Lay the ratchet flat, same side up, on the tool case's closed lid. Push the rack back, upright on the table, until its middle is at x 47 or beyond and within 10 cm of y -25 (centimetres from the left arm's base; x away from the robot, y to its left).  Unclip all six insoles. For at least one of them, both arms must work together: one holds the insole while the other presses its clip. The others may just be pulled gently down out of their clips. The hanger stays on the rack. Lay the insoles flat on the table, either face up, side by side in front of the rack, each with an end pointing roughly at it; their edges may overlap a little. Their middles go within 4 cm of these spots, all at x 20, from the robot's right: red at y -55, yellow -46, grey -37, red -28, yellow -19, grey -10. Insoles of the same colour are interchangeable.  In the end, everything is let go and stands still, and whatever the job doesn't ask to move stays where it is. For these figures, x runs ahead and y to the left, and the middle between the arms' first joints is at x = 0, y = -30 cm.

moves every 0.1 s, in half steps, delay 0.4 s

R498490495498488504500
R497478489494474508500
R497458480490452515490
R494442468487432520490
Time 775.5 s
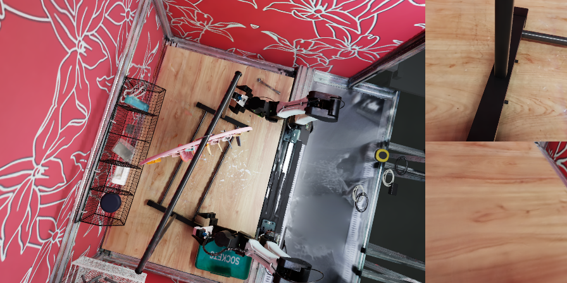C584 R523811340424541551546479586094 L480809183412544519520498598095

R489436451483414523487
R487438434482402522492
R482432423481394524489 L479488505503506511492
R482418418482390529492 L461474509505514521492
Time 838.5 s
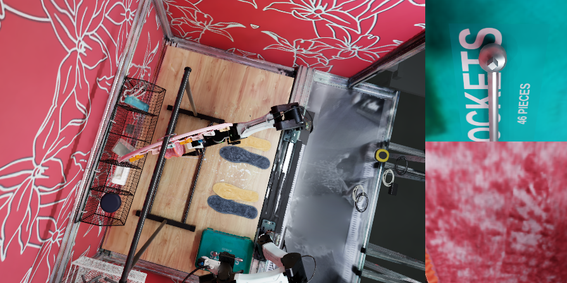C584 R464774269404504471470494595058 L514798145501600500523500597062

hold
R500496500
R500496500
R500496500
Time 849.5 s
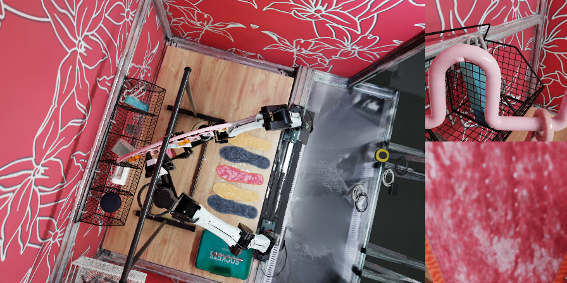C584 R453774266409504459459504591066 L448729269469502595595499531041

R499500502500500500492
R500500500500500500495
R500500500500500500495
R500500500500500500506
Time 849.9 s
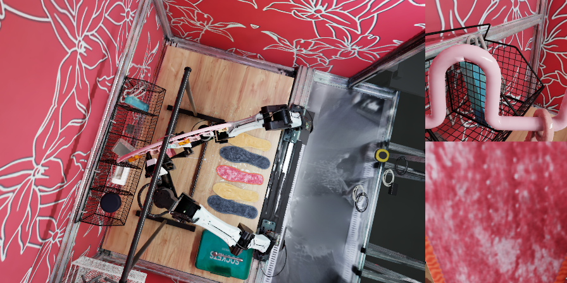C584 R453774266409504459459504591059 L448729269469502595595499531041

hold
hold
hold
L500500500500500500477
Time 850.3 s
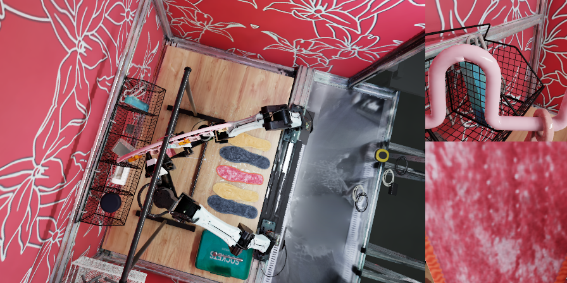C584 R453774266409504459459504591058 L448729269469502595595499531041

L500500500500500500477
L500500500500500500470
L500502500500500500481
L507502504499504497484
L505504503499504497484
L505504503499504497484
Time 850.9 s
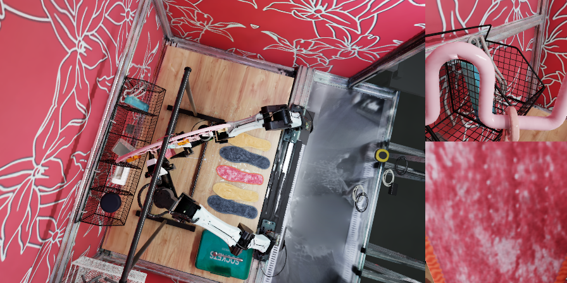C584 R453774266409503459459504591058 L447728268467502595595500533018

L505504503
L505502503
L505504503
L505504503
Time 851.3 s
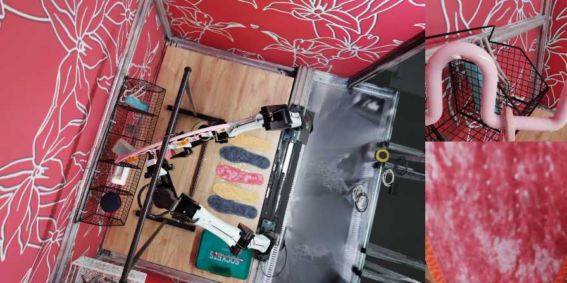C584 R453774266409503459459504591058 L447728269467502595595500533018

L505504503
L505504503
L505504503
L505504503
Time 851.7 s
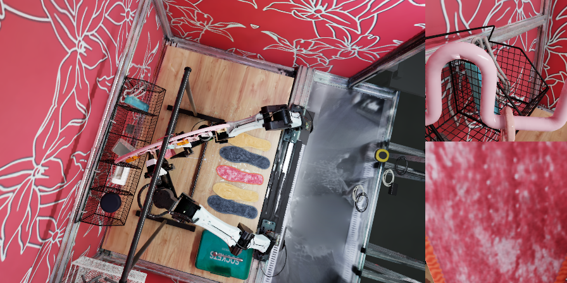C584 R453774266409503459459504591058 L447728269467502595595500533018

L505504503
L505504503
R501514503 L505502503
R501528503 L505502503
R518544509505500496500 L505504503
R535552519508500493500
R567554533514504482500 L487496495502492505490
R591534538517506477500 L479494489501488507490
R623506553519514467500 L481494490501488507490
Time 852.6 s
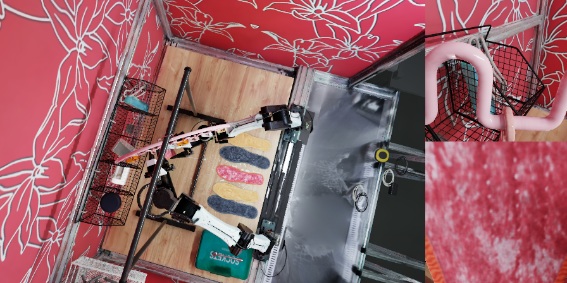C584 R453777266409505459459504591058 L450729270472503596596497528018

R642492565521524459500 L484494492501490507490
R655510574522530446500 L487494495502492505490
R663544576524534433500 L491496495500494504490
R672580576520536423500 L496496498
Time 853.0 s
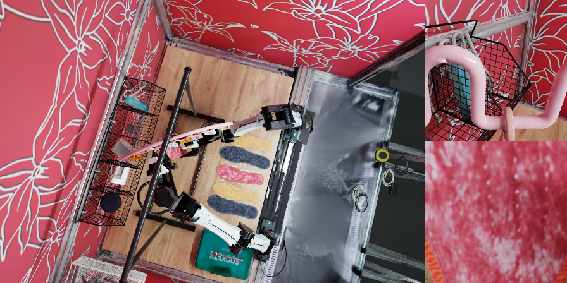C584 R466791269411524461461504592058 L450729270473503596596496527018

R684602571516536414500 L499498497
R693610567511536411500 L497496496500500500514
R697604567505538412500 L495496497500502500506
R703602565502538413500 L491494495500502500526
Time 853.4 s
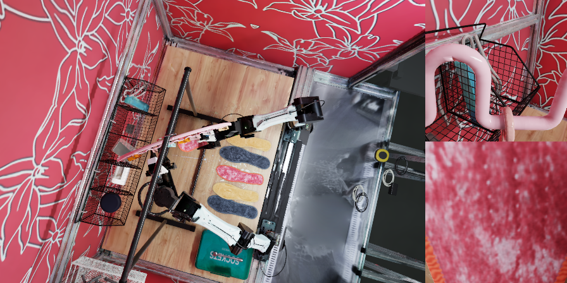C584 R488787280414546477476502597058 L449729270470502595595498530018

R706598563500538414500 L489492494500502500518
R707594561500538414500 L496494473500500500512
R709590562499540416500 L505496451
R709584562499540416500 L521494416
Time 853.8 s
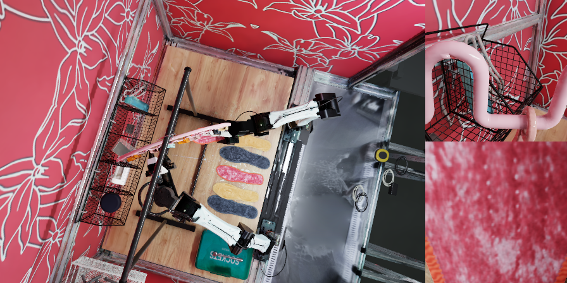C584 R513799288436576491493506600058 L448729270469502595595499531033

R709580562496540417500 L542462389505504507500
R681576547496534430500 L554424388510506516500
R654572533495528441500 L556404405513508523500
R604562516495516461500 L548414446513510523500
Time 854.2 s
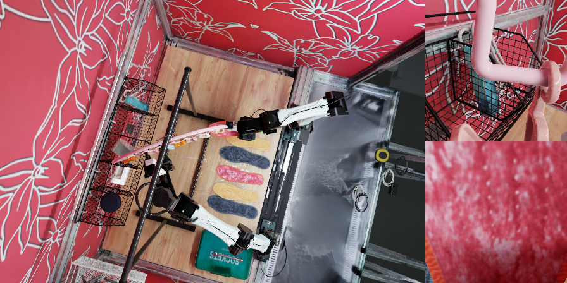C584 R540810296468595499512505599058 L446738266468509594594493533044

R564552507497510476500 L538444479510510516500
R538536502498506487500 L524466497506510510500
R526526502497506492500 L519476499503508506500
R522518500498504495500 L517472498503506506500
